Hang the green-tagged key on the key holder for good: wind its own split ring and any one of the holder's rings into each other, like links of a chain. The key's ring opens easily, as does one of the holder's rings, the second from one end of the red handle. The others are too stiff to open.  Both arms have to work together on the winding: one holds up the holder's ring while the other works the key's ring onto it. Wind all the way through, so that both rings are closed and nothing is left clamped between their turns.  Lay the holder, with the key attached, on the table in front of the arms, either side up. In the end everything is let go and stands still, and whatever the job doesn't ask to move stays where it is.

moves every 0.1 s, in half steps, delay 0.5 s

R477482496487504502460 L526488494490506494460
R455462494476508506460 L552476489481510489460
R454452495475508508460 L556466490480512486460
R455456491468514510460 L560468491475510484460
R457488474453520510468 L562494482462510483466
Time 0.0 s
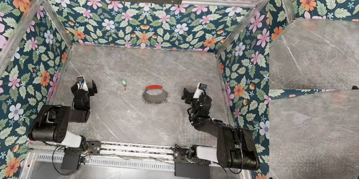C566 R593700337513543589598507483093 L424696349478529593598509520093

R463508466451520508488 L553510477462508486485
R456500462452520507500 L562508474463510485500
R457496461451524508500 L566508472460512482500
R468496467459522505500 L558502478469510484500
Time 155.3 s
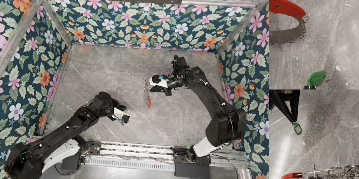C566 R524673323419558490489502599001 L490689306567564537477565428002

L513408550541450461500
L516402555539448460500
L526404562539448457500
L532404561539448457500
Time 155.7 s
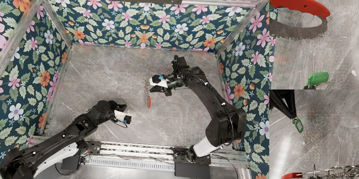C566 R524673323419558490489502599001 L491684307565551556497576435002

L545406559540450456500
L549400557539454454500
L536396547533464455500
L529400540528470458500
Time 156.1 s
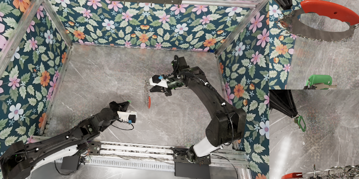C566 R524673323419558490489502599001 L495679311558536573514584448002

L525412532523478464500
L532432524519482471500
L529446519517486477500
L523450517514488480500
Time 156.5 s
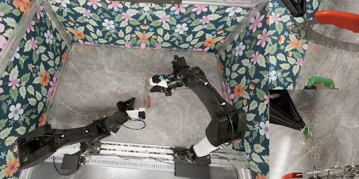C566 R524673323419558490489502599001 L503677316547522586527589462002

L520452517513488482500
L520452517513490482500
L521456515511490483500
L520460514511490483500
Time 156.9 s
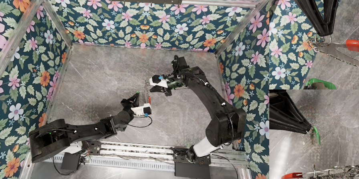C566 R524673323419558490489502599001 L508672319542512590537588471002

L515460513509492484500
L509462511509492484500
L505462510507494485500
L505464510508494488500
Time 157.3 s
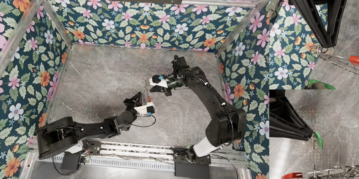C566 R524673323419558490489502599001 L511671320540509591540588474002

L506466508508496488500
L506466508508496488500
L505472507506496490500
L502482504504496493500
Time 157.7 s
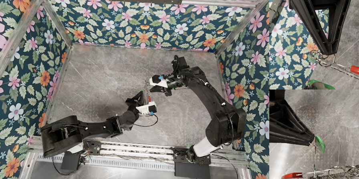C566 R524673323419558490489502599001 L512670321539507592542587476002

L500492503
hold
hold
hold
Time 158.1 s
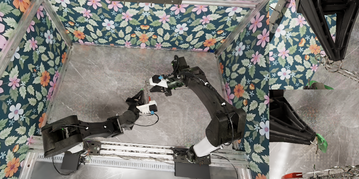C566 R524673323419558490489502599001 L513667321538503593546586478002

hold
hold
L504504498498492512500
L508504499498484521500
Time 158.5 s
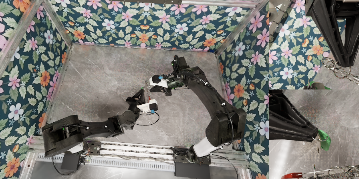C566 R524673323419558490489502599001 L513666322536502593548586480002

L510508498497478531500
L504518501496472539500
L497528503495468546500
L493530505494466547500
L492528504495466549500
L490524502495466549500
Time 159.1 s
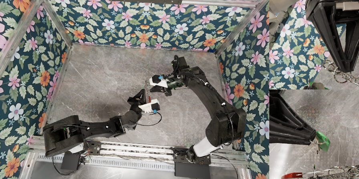C566 R524673323419558490489502599001 L515663321532502595546587482002

L489526501495466549500
L489526501495466549500
L484524500496474539500
L480522499496482526500
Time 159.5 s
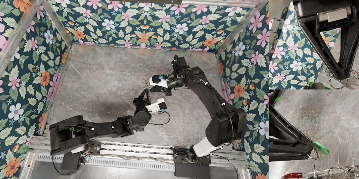C566 R524673323419558490489502599001 L518664321518507598533594487002

L477520499497488519500
L482514500498492512500
L487508500499494507500
L490508499499496504500
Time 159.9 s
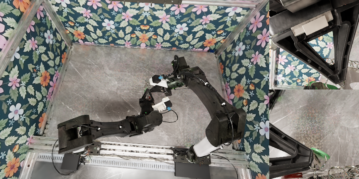C566 R524673323419558490489502599001 L520665322503510599517598489002

L492506501
L494504500
hold
hold
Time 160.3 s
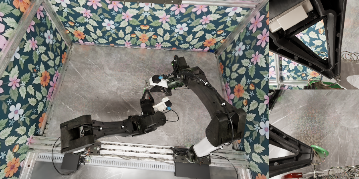C566 R524673323419558490489502599001 L518667321499511599511599489002

hold
hold
L506500500
L510500498
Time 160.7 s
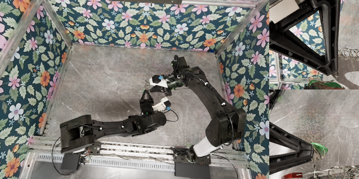C566 R524673323419558490489502599001 L517667321497511599510599489002

L514500499
L518502500
L517504499
L513508498
L507508498
L504508501
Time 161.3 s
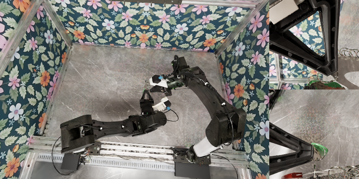C566 R524673323419558490489502599001 L518667321497511599510599489002

L503508503
L503510503
L503510503500504500500
L503510503
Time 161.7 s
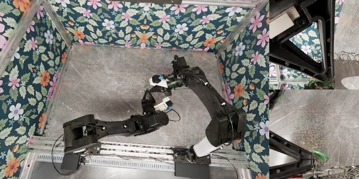C566 R524673323419558490489502599001 L520668322497512599510599489002

L503512503499512502500
L502514501499518502500
L503512500499524502500
R497496500 L502506501497530503500
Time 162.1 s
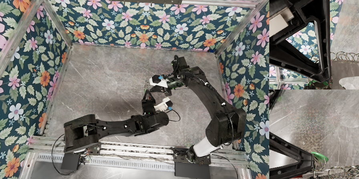C566 R524673323419558490489502599001 L520668322497511599510599489002

R496494499 L506500502499534502500
R496494499 L507496504499536502500
R496494499 L509496502499540502500
R496494499 L510496501499542502500
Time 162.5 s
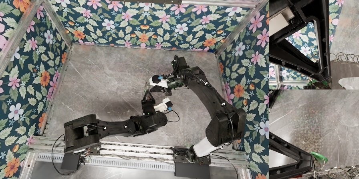C566 R524673323420559491489502599001 L519670321500510599510599490002

R496494499 L511496499499544502500
R496494499 L513496498502546501500
R496494499 L512496495502546501500
R496494499 L512498492502548501500
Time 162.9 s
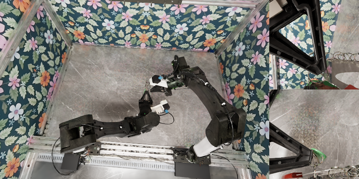C566 R524674323420560491490501599001 L519670322512511599509599488002

R496496499 L513498490502548501500
R497496500 L513498490500548503500
L515498489500550503500
L514498486502552504500
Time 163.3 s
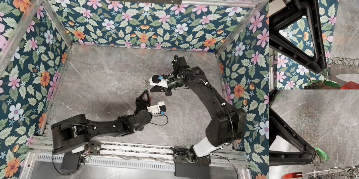C566 R524673323420559491489501599001 L518670322528512595507599485002

L513500485503554503500
R502504501 L514496480503556503500
R503506500 L517488477504560498500
R504510501501502493500 L516478475504562495500
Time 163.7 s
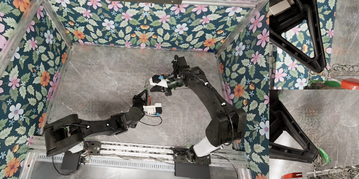C566 R524673323419558491489501599001 L518670323544513589505599484002

R506512502501502493500 L513476472505566494500
R506512502501502493500 L513478469507568495500
R507512504501502493500 L512482468507554495500
R507510504501502493500 L514484465507540495500
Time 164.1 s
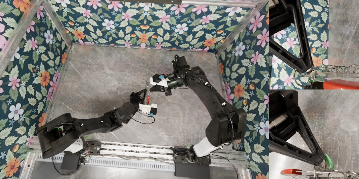C566 R523671323417556490488501599001 L517672325560516579499598481002

R506510502500502494500 L514482465507528495500
R504508501 L509482471508520496500
R503504503 L506482474508516496500
R502504504 L506482474508516496500
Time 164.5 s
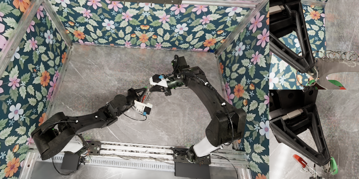C566 R523671323418556490488501599001 L517672326576517562496598479002

R500502503 L505480478507512495500
R500502506 L506480484507510495500
R500500506 L506484487504508495500
R499500507 L506492490503506497500
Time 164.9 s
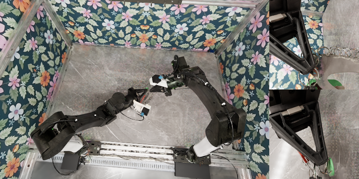C566 R524672323419558489489503599001 L518672324580517558494598479002

R499500507 L506496490501506498500
R499500507 L505498491
R500500506 L505498491
R500500506 L506498492
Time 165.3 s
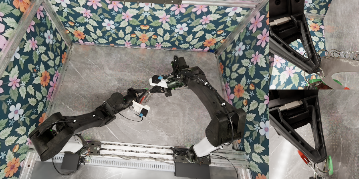C566 R523673322419558488488504599001 L518670323582514556495598482002

R500500506 L506498492
R500500506 L506498492
R499500504 L504504495
L501504498
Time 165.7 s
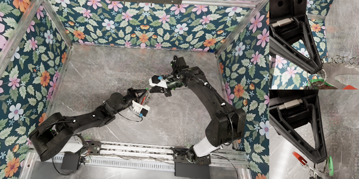C566 R523673322419558488488504599001 L518670323582514556495598483002

L501506498
L501504498
L501504498
L501504498
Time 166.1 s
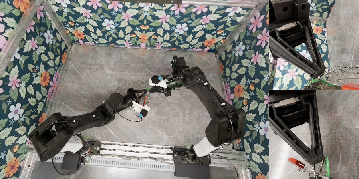C566 R523673322419558489488503599001 L518669323583512554496599484002

L501504498
L501504498
hold
hold
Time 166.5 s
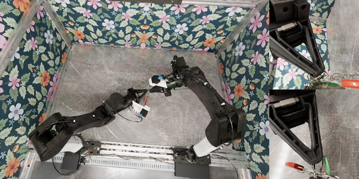C566 R523673322419558489488502599001 L518669323583513554496599483002

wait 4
L501502498497514500500
L500502500497528500500
L500502497499542502500
L501504498500548500500
R503502500 L504506495500550500500
R506504500 L505508494500552500500
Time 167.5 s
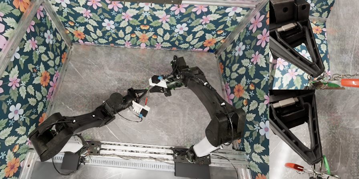C566 R523673322419558489488502599001 L518669323583513554496599483002

R504504498 L504506493502552501500
R504502498 L504506493502554501500
R503502497 L503506490500552503500
R503502497 L502506488499552502500
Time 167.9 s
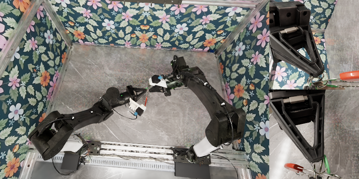C566 R523672323418557489488502599001 L517668323592512537493598483002

L500502487500540500500
L500500487500530500500
L499496489500520500500
L498494490501514498500
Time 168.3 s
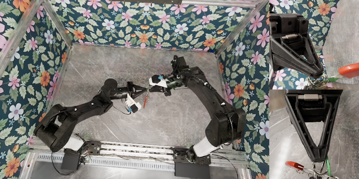C566 R523672323419557489488502599001 L518668324598512515490598485002

R499500504 L498494493500512497500
R500500506 L500494494500510497500
R500500506 L500494494500510497500
R500500506 L500494494501510498500
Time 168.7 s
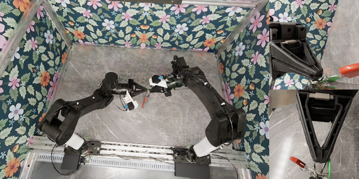C566 R523673322419557488488504599001 L518669324599513502487598486002

R500500506 L500494494501510498500
R500500506 L500494494503508497500
R500500506 L500494494503508497500
R500500506 L501494496503506497500
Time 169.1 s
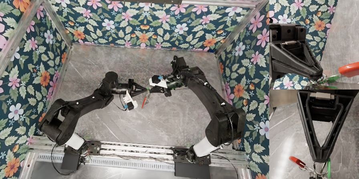C566 R523673322419557488488504599001 L518669323599513501487598486002

R500500506 L501494496
R500500506 L501494496
R500500506 L503494497
L500498506
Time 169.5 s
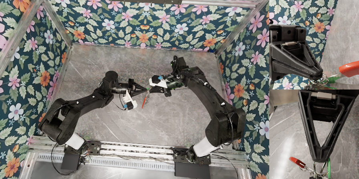C566 R523673322419557488488504599001 L518669323599513498487598485002

L500498506
L500498506
L500498506
L500498506
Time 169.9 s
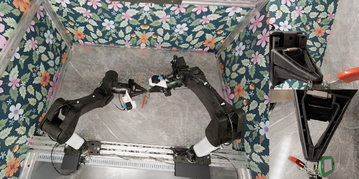C566 R523673322419558489488502599001 L518668322599512494487598486002

L500498506
L500498506
L500498506
L500500506
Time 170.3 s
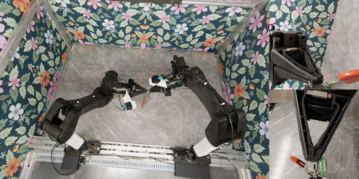C566 R523673322419558489488502599001 L518668322599512494487598486002

L500500506
L500500506
L500500506
R501502496
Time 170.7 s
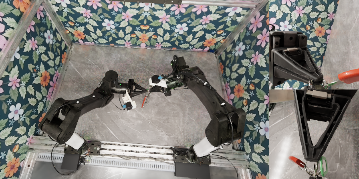C566 R523672323419558489488502599001 L518668322599512495487598486002

R501502496
R501502496
R501502496 L499504502494498498500
R501502496 L500508500487500494500
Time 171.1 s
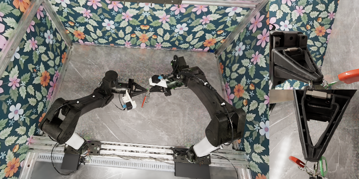C566 R523672323419558490488501599001 L518668322599512495487598487002

R501502496 L498508499477510491500
R500502494 L497508500468520491500
R498500493 L494504498460528492500
R495498493 L491502498454534495500
R495496493 L490500497450534497500
R494496495 L491500495449534499500
R494496495 L491498495462524502500
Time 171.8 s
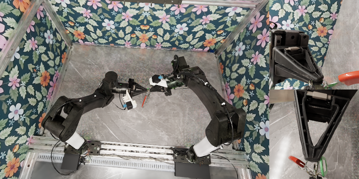C566 R524673323420559490489501599001 L519669323599507493492598481002

R494496498 L491498495473516504500
R496496499 L491498495482508506500
L494500498488504505500
R500502506 L497504500489502504500
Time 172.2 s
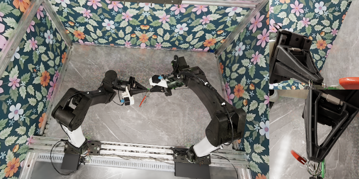C566 R524673323420559490489502599001 L519669323597499477492593464002

R500502506 L497506503490502505500
R502502507 L499506502492502504500
R502504507 L500506503495500503500
R502504507 L500506503
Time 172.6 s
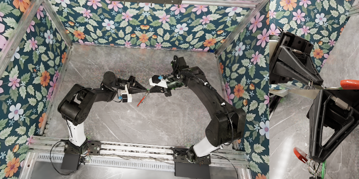C566 R523672322419557488488504599001 L518668323596497471490590458002

R502504507 L500506503
R502504507 L500506503
R503502505 L500506503
R503502505 L499504502
